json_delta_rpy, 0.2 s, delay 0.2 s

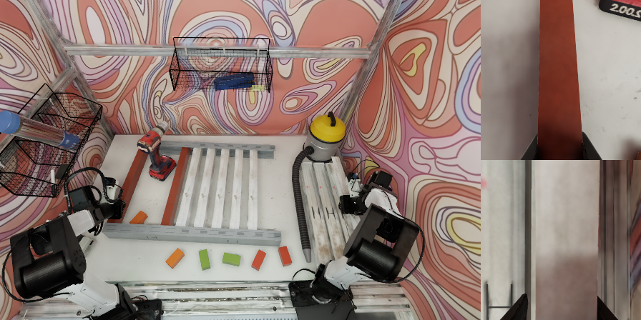R 262 -487 68, 39 -7 -92, -13 -99 2, 52. L 380 392 45, 66 -11 -74, -16 -99 0, 30. Camera -118 -16 872, 63 -8 -77, -12 -99 1

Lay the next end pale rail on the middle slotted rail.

{"right": {"position": {"x": -12.6, "y": 8.4, "z": 18.4}, "rotation": {"roll": 2.1, "pitch": 2.1, "yaw": 0.2}}, "left": {"position": {"x": -0.2, "y": -0.5, "z": 0.0}, "grip": 0.00}}
